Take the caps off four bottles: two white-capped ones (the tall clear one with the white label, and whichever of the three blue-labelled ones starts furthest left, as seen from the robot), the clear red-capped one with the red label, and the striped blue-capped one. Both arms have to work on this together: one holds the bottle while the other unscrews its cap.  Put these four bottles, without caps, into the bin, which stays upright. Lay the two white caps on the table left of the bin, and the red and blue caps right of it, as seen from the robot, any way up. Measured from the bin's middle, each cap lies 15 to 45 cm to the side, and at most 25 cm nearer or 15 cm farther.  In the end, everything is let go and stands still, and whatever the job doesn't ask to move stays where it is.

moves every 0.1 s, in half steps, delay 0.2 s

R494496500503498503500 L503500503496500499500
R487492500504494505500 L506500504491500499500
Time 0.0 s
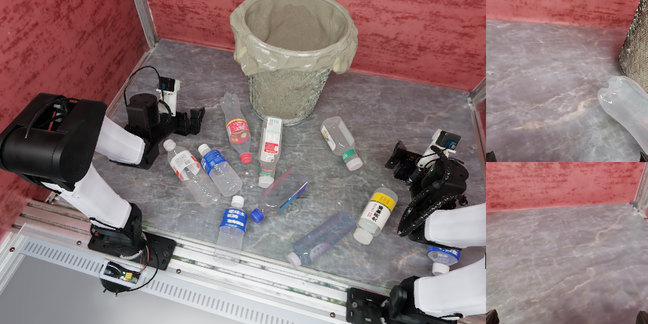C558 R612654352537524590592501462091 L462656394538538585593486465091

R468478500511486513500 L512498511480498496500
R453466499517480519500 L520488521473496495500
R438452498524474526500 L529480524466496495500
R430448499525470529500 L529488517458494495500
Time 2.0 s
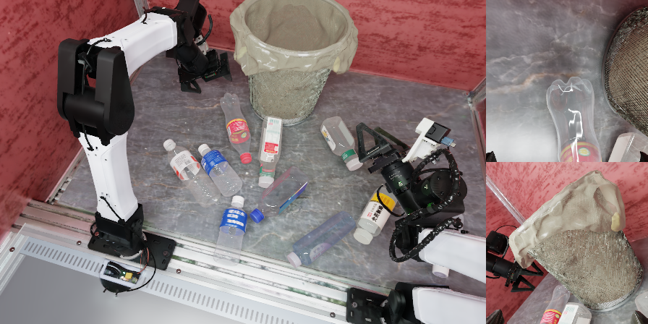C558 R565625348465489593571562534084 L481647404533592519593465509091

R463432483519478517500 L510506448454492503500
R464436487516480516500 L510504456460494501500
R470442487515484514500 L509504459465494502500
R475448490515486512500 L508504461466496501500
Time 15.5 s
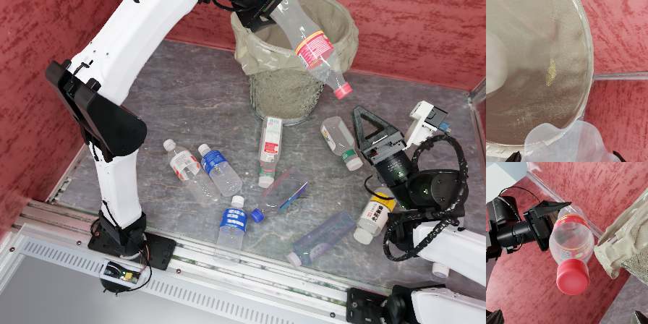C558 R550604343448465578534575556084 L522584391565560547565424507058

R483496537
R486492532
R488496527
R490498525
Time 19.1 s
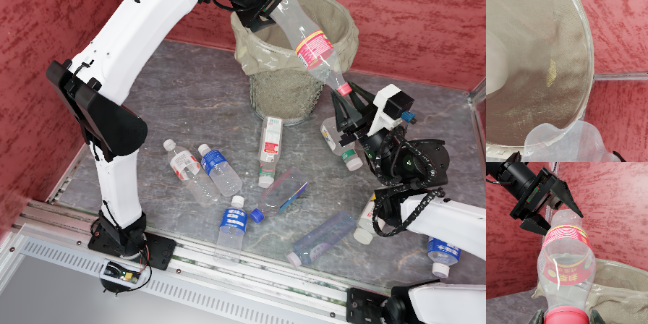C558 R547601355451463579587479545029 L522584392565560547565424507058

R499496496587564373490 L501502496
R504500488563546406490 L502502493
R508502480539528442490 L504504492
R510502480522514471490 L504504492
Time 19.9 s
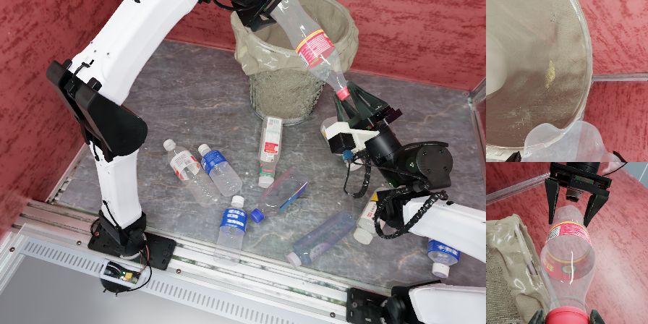C558 R551598354449461577547413486029 L523584392565559547564424507058

R515512476 L495502504
R512510479 L495500504
R509506484 L495500504
R506504487 L497500503
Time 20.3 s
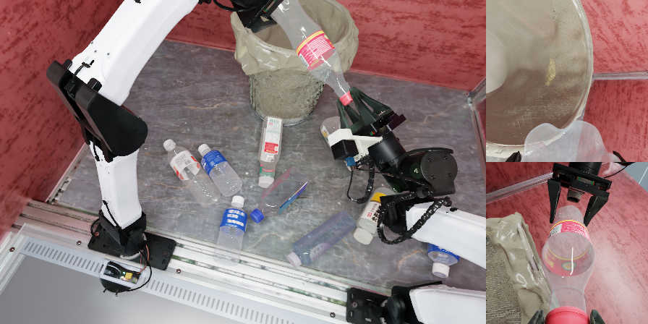C558 R552599352448461576545412486029 L523584391565560547565424507058

R507502489 L497498503
R507504489 L497498503
R507504489 L499498503
R506502492
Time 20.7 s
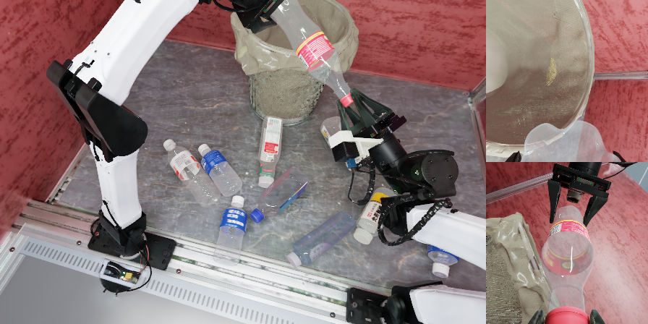C558 R552600351448461576545412485029 L523584391565560547565424508058

R504500494
hold
hold
hold
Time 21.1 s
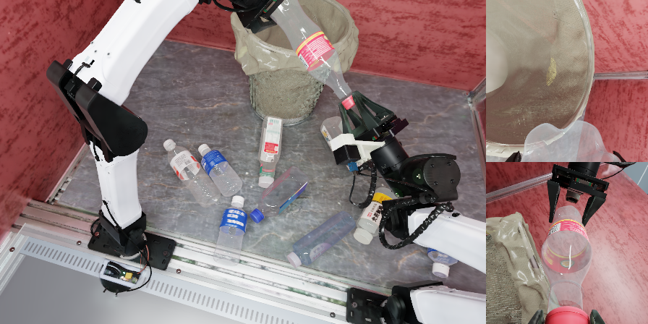C558 R553600350449461576545412485029 L523584391565560547565424508058

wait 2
R506506504494502502490 L498492507502498499490
R510510509488504502490 L496488514505498496490
R522526522474510505490 L492474532511496494490
R533544533460514505490 L487460553518494492490
R540558543448518508490 L485448567524494490490
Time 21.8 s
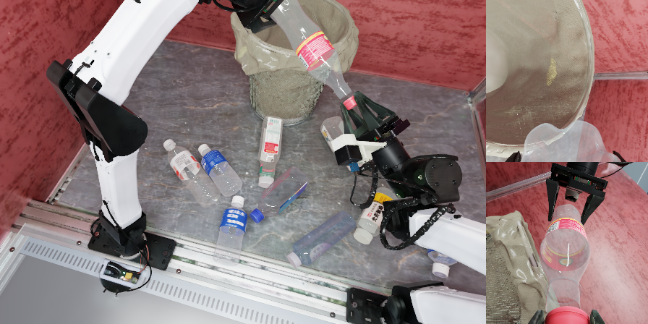C558 R554600350449461577545412485029 L523584391565560547565424508058

R542566549441520508490 L486442570528494488490
R542564549439520506490 L488442570530496490490
R544560546439522506490 L489442567530496490490
R544562542439522506490 L491442565532498489490
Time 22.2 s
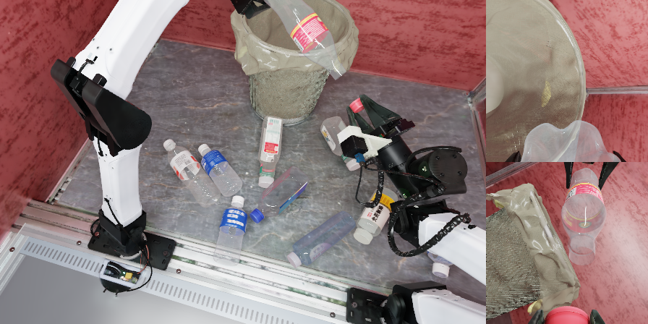C558 R560606353457477587546411499029 L519580401564554555562421505058

R542564536439520506490 L491444565532498489490
R543566532439520506490 L492446562533498491490
R543564527439520508490 L492444562533498493490
R541560522439520508490 L495448559534498495490
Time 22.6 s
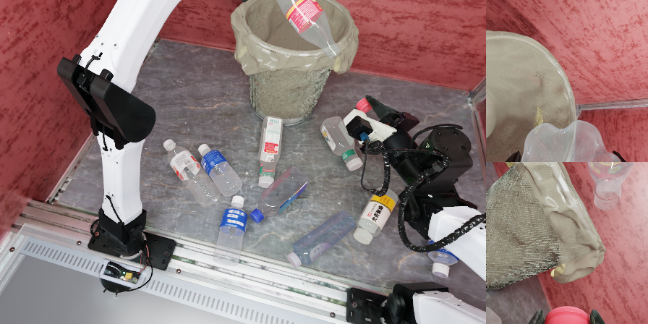C558 R567614358468500595550415517029 L516575411564545562559419498058

R541562520439520508490 L494454557533500497490
R540568518437520507490 L499466551532502500490
R539572514437520507490 L502474548531502504490
R539570510437520507490 L509488539529506509490
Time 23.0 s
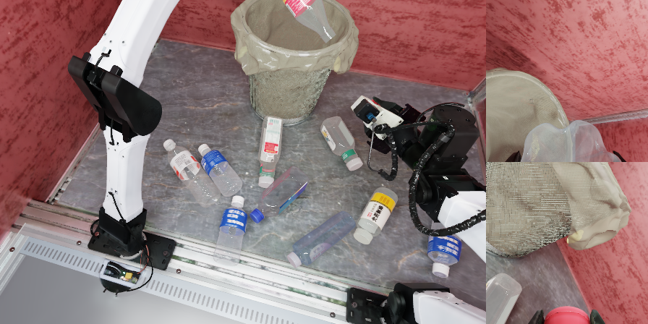C558 R574620361478523595555423532029 L515571420564536568558419489058

R538566506439520506490 L514494533528508514490
R537562502439520506490 L520502527527510516490
R537562498439520506490 L522508522526510519490
R537564496439520506490 L526512514524512521490
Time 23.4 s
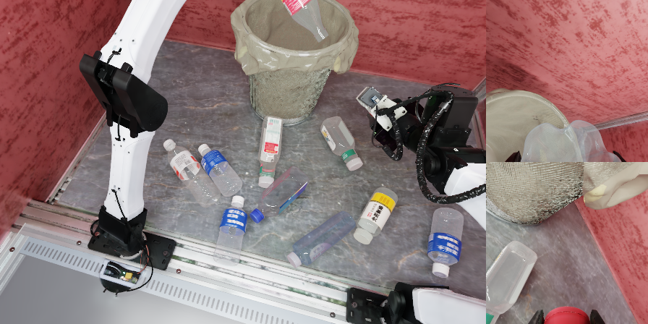C558 R581628363487547587561434545029 L516573426564534569562424480058

R537564491439520506490 L531516510524512521490
R537564489439520508490 L536522507523514524490
R535562486437520509490 L543528502521516524490
R535560484437522509490 L547540503518518528490
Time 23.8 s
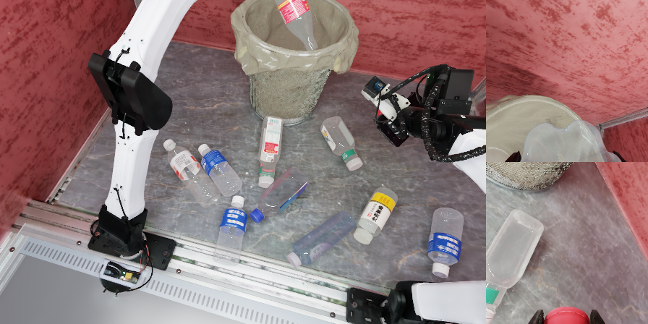C558 R587635365495568573567448553029 L518578428563536568569433472058

R533560480437520507490 L547548503516516528490
R531564474437520507490 L544550500516516528490
R532566470437522507490 L540548493516516528490
R531568468435522508490 L540552493517516530490
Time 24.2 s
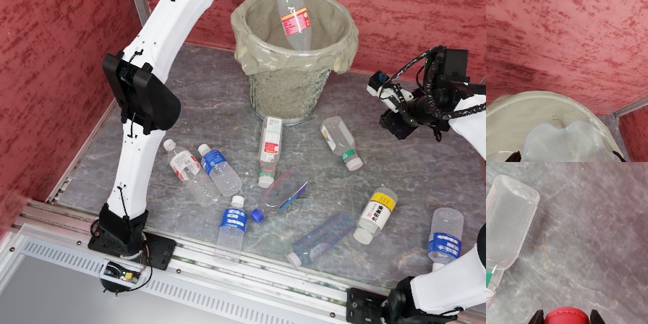C558 R594641366500584555575463556029 L525585428565540565573444462058

R531568466435522508490 L541554496517516532490
R530572464436522510490 L546556497520518533490
R530576458436522510490 L548568498519518536490
R520582455442518509490 L547576494517518537490
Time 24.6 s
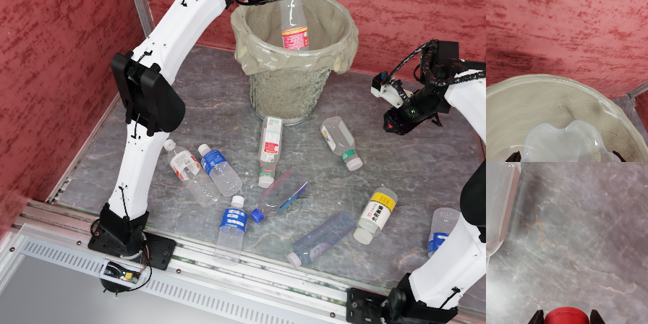C558 R600649367504595532581479554029 L530593426565546561576457452058

R512586454448514508490 L545570491517518537490
R500582456462508507490 L540562488516518535490
R492572465474504505490 L535560490516516533490
R490554470483500506490 L523544494513510525490
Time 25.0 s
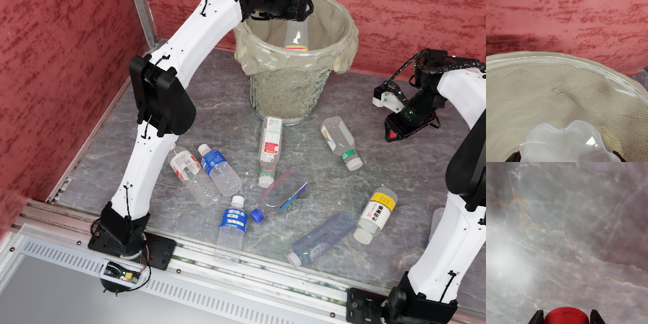C558 R605660365504599511587491549029 L537605425562553557576473441058

R491546474485500505490 L515534495509508520490
R490536478485500505490 L513530495508506516490
R490534478485500505490 L513536495506506517490
R489534474483498506490 L515536495505506515490
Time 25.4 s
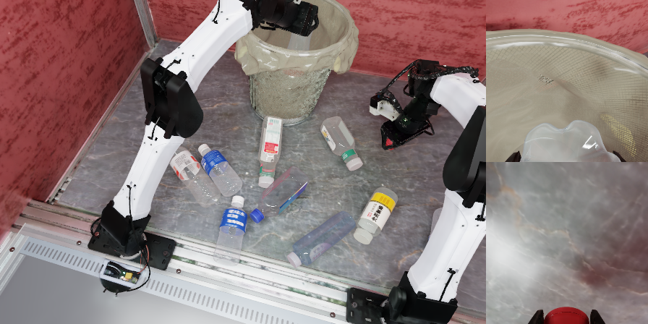C558 R605666364504600509587493548029 L541611423560558555575484435058

R488536472483498506490 L515536495503504514490
R490536470481498507490 L513538495500504513490
R489534468481498507490 L511540496500502513490
R487534469481498507490 L509534497502502512490
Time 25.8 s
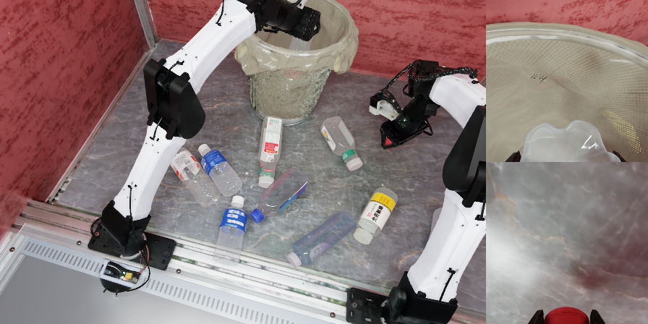C558 R606666365504599510588492548029 L543613423559559555573490432058

R487532469481498507490 L511524494504504511490
R487530469481498507490 L509518495503502508490
R487530469481498507490 L508514497502502506490
R487530469481498507490 L504514501
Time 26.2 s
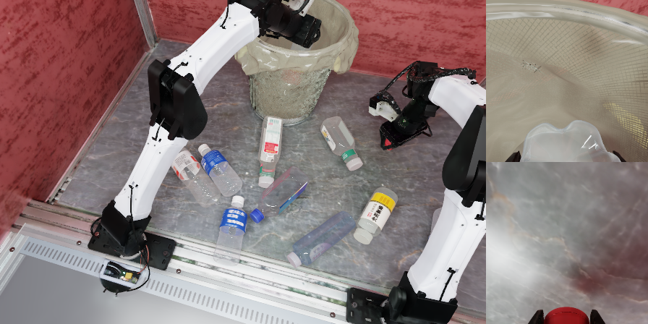C558 R606667365504599510588492548029 L544617422557562554572493431058

R489530468481498507490 L504512501
R490526470483498506490 L504512501
R489516474487498505490 L504512501
R492504484493500505522 L504510501501498504526
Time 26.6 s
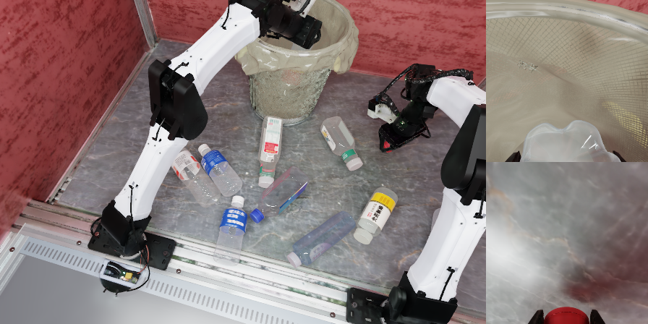C558 R605670363503600506588494548029 L544617422557562554572494431058

R494498494497500503522 L504506499501500502526
R497498499501500502516 L504500499501500502521
R496498501
R499498503
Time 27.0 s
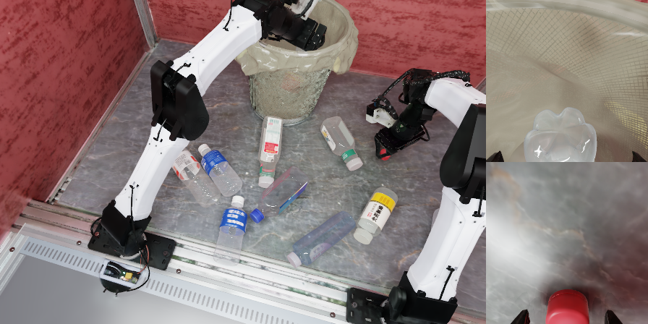C558 R605671361502600502588497548049 L544619422556563554572495431082

R499496504
R501496504
R501496504
R501496504 L498496501
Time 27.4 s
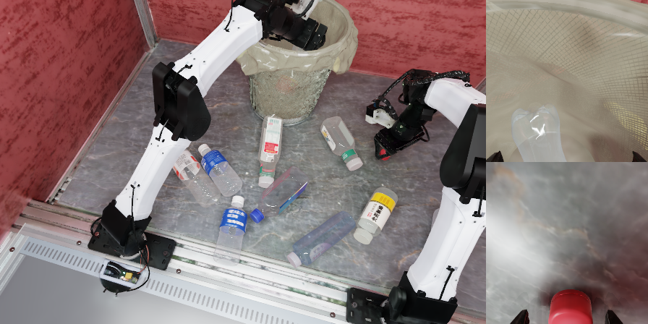C558 R604671360501600501588498548050 L544619422556563554572495431082

R501496502 L498496501
R501496502 L500496500
R501496502 L500496500
R501496502 L500496500
R501496502 L500496500
L500496500
hold
L500496500
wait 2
L500496500
L500494500
L500492500
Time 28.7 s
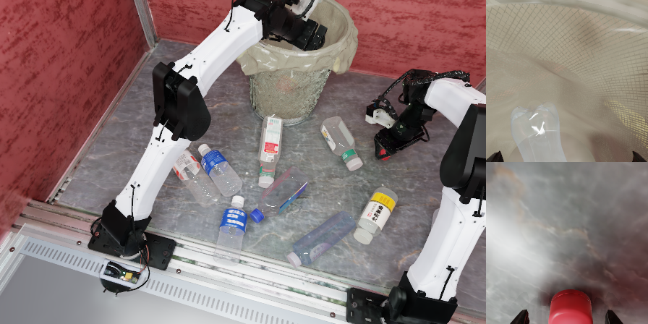C558 R604671360501600501588498548050 L544620422556564553572495431082

L500490500
L500490500
L500490500
L500490500
L500490500
L498490501
L500494500
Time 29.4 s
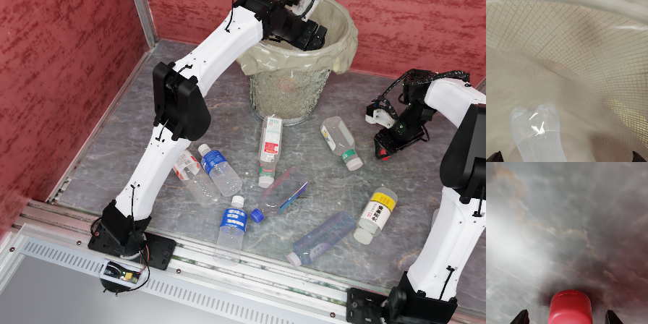C558 R604671360501600502588498548050 L544620422556564553572495431082

hold
hold
L497508499
L497512499
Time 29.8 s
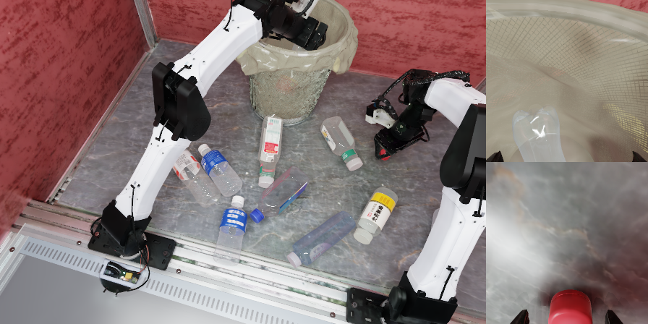C558 R604671360501600502588498548050 L545618422557562554572496431082

L497514499
L497510499
L497508499
hold
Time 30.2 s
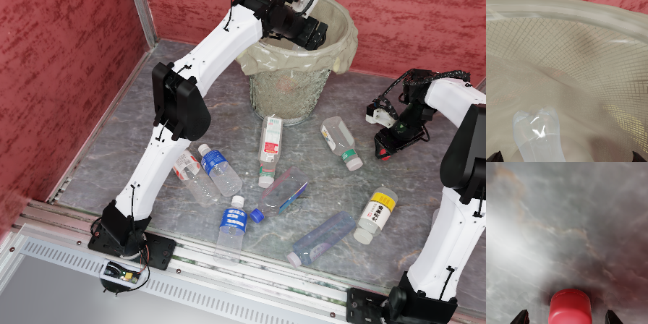C558 R604671360501600502588498548050 L545618422556562554572495431082

hold
hold
L500496500
L500494500
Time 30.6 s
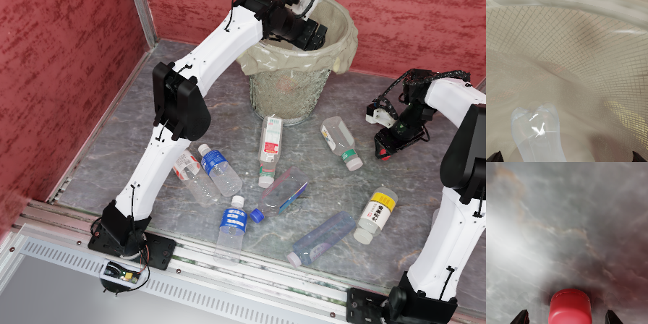C558 R604671360501600502588498548050 L544620422556563554572495431082

L500494500
R500496500 L492484501501502497509
R500494500 L485476501503504497509
R502468499 L468448498505510496505
R502444499 L453420497511516494500
R496416501 L443404488513520495500
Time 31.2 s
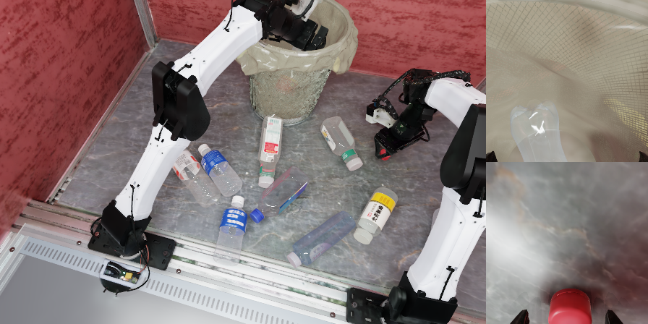C558 R604671361501600502588498548050 L544620421556564553571495430091

R490402497503502503500 L442400473512522498500
R476412491505506509500 L450418452510526503500
R461430486507510514500 L454442440505528509500
R447448489511512519500 L457462430503532514500
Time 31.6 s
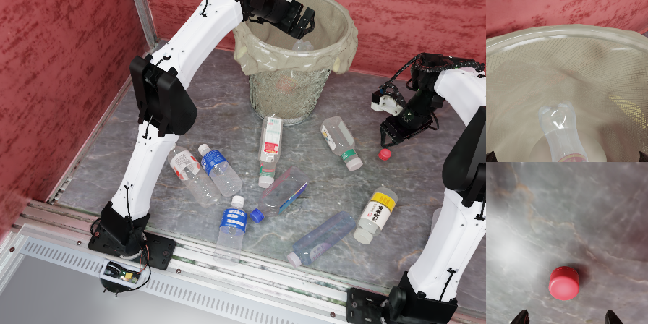C558 R604659363502600506588495548050 L534606422561559553567498425091

R437458494516514522500 L456472428501532516500
R423468499520516527500 L454482427502532518500
R420474507522516528500 L450490428501530521500
R417476516526518531534 L449496425502530523500
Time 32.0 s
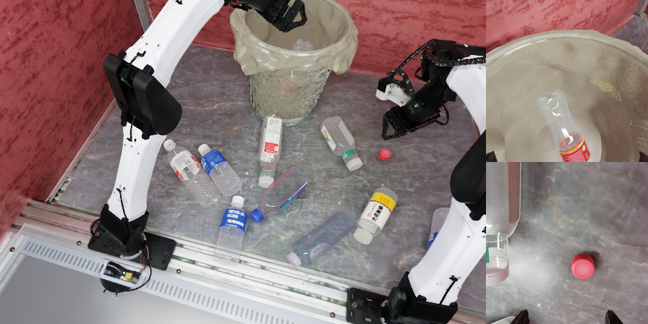C558 R598649360496599514591498542050 L528596412565560546555504417091

R414478521528520533534 L450500422502532523500
R411476524531520534518 L449516420500534525500
R409474529534522537500 L448524423501534527500
R406470535538522538500 L449536427502536529500
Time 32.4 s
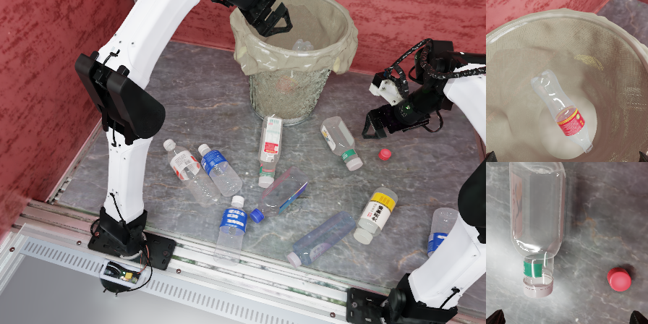C558 R586646359485596525594506534083 L519592401564565540543512410091

R405466537539522539500 L450542428502536531500
R406464539539522539500 L451550430502538531500
R407458543542520541500 L451554432500538532500
R409458542542520543500 L451558432500538532500
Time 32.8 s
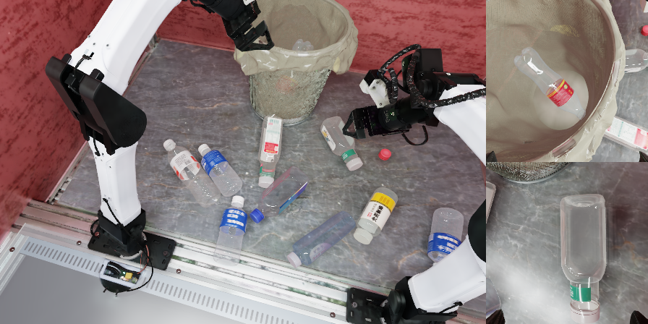C558 R572643359474588541595516526083 L511595391560573532526520405091

R411454541542520543500 L452558434500540532500
R411448541543520544500 L450562435501540534500
R411442541544520546500 L447562438501538534500
R414438540545520546500 L446566440501538534500
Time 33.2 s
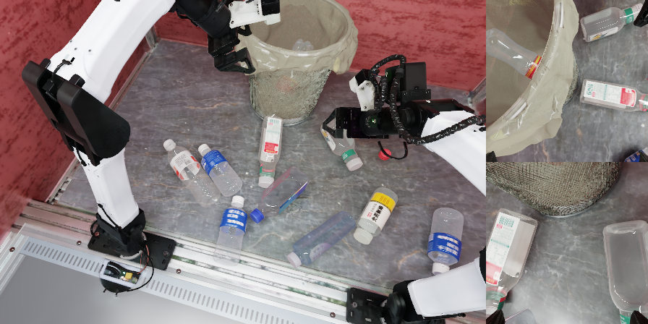C558 R558641360465575556594528521083 L504601380554581523505524403091

R419436541545522546500 L444566441499538534500
R423432539547522545500 L444566441499538534500
R424426537548522547500 L444566441498538537500
R426422532550522548500 L443568439498538537500
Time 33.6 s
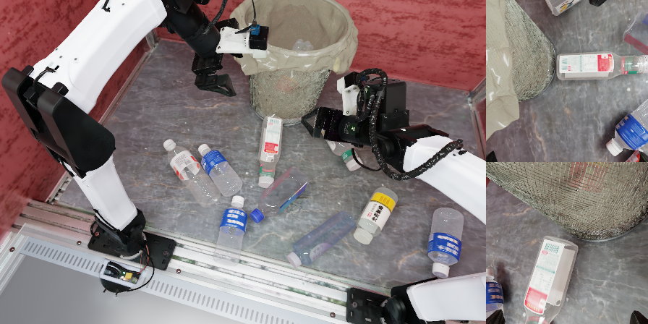C558 R544639361457559568588543518083 L497609371546587516483526405091

R429416529551524550500 L441566440498538537500
R433416525552524552500 L442566437496540537500
R434420525550524553500 L444564437496540537500
R440430521546524554500 L444564437495540535500
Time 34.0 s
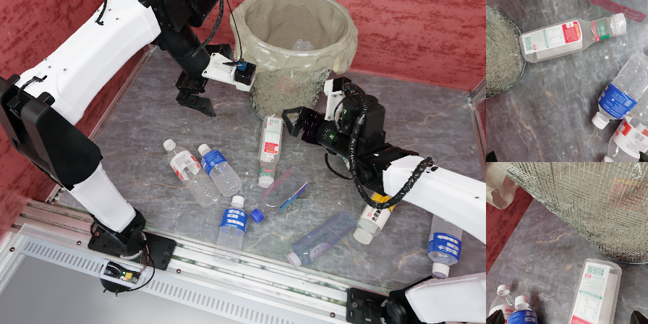C558 R530634362453539579580556521083 L488617364535593511463525410091

R443434513544522555500 L441564438493540536500
R449430507544522555500 L441560440493540536500
R459428504542522553500 L445554445493536534500
R473436503537520546500 L456546454491530530500
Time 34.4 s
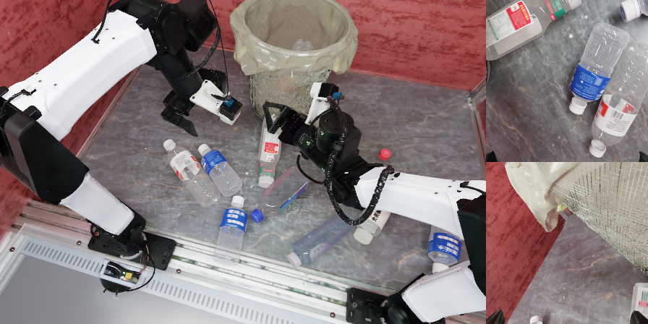C558 R517629364453516587569567525083 L481624355523597508444520420091

R483442500533518541500 L461540461492524526500
R487448500529516536500 L465536466491522524500
R487452498526512533500 L465534466491518522500
R487456498523510530500 L470530468490516520500
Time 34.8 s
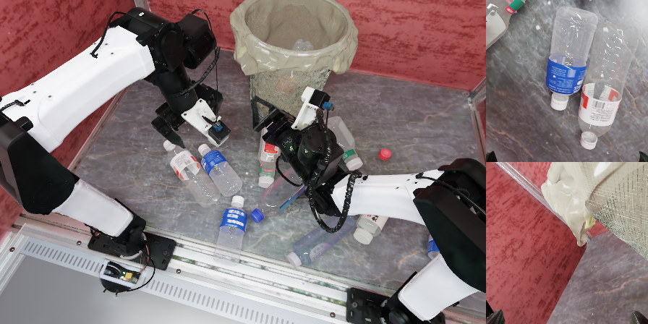C558 R510625364458497591559575530083 L476629350514599507431515429091

R487456500522510528500 L473526471489514518500
R490458501521508524500 L476524472489512517500
R489464499519508523500 L478524474489510517500
R489470498518506521500 L478526472489510517500
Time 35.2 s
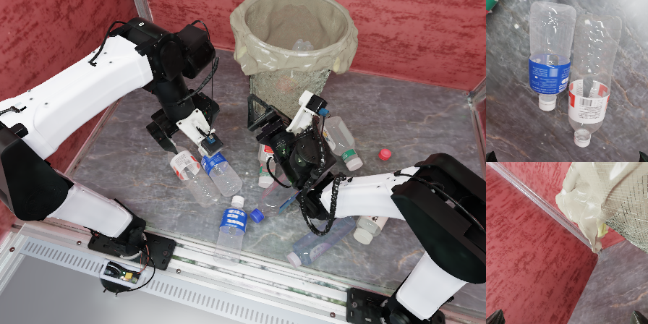C558 R507622363462487592554578533083 L473632348509599507425512435091

R487472498516506522500 L478524472489510517500
R491478499515504518500 L481522475488506515500
R496480499512504515500 L485516480489504512500
R498482501510504511500 L487516481489502512500
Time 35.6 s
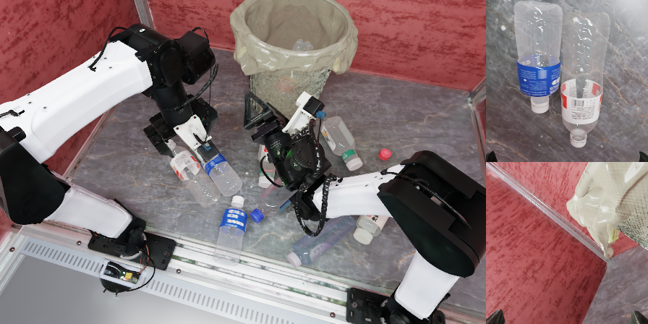C558 R505620363464481592550579536083 L471634346506600507422509438091

R498484501508502510500 L488514483487502513500
R496486499508502510500 L488514483487502511500
R496488499508502510500 L488514483487502511500
R496490499507500508500 L488514483487502511500
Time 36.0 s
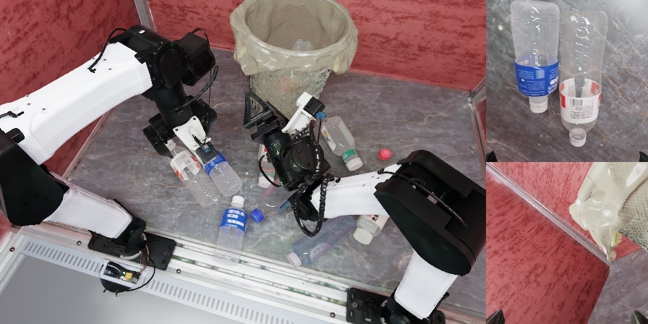C558 R506619363466479592548580536083 L471634346506600507422509439091

R497494499506500504500 L491512486491500510500
R502492499 L492508490494500506500
R500492500 L495504493
L497502497
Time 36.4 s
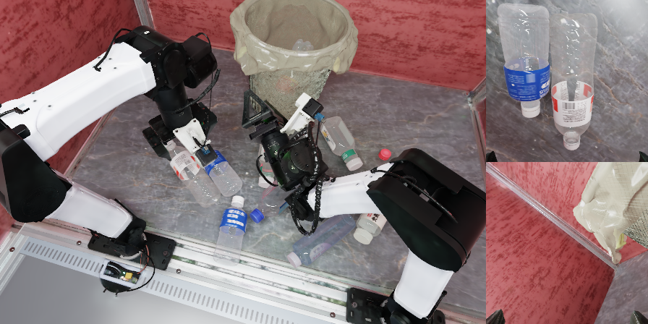C558 R505618363467476591546580538083 L470635344502600504421504439091

hold
R500506500
R500506500
R500506500
